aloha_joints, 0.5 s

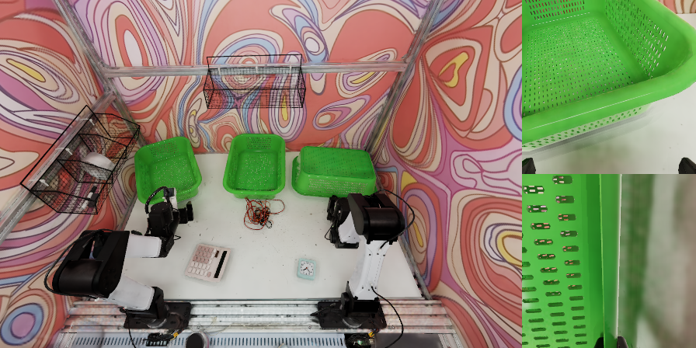R joints -2 117 28 67 6 92, 427 -339 32, 92 -14 -36, -35 6 -93, 7. L joints -3 88 20 44 -9 1, 376 313 83, 90 12 -42, 10 -99 -8, 91. Camera -122 -52 853, 65 3 -76, 0 -100 -3
[-0.048, 1.544, 0.344, 0.759, -0.163, 0.022, 1.00, -0.029, 2.042, 0.490, 1.173, 0.100, 1.609, 0.07]

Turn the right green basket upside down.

[-0.048, 1.544, 0.344, 0.759, -0.163, 0.022, 1.00, -0.036, 1.937, 0.553, 0.855, 0.084, 1.614, 0.22]
